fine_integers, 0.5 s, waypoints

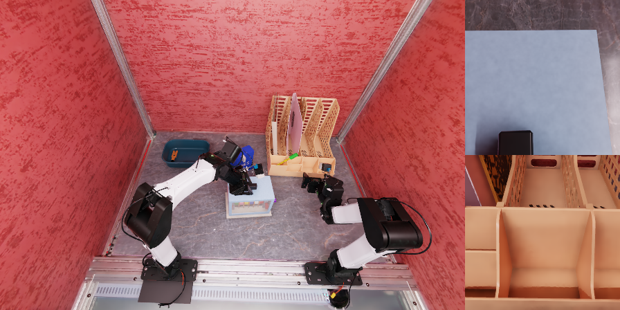R 388 -306 99, 94 -5 -33, -5 -100 1, 89. L 269 11 173, 1 -67 -74, -100 -6 5, 41. Camera -135 86 872, 63 0 -77, 2 -100 2
38776,-30636,9949,25275,-510,17970,8880,26934,1083,17264,18512,-17155,6686,4050

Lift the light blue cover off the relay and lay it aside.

38778,-30635,9952,25274,-509,17972,8880,27773,925,17178,18836,-17115,7024,3964
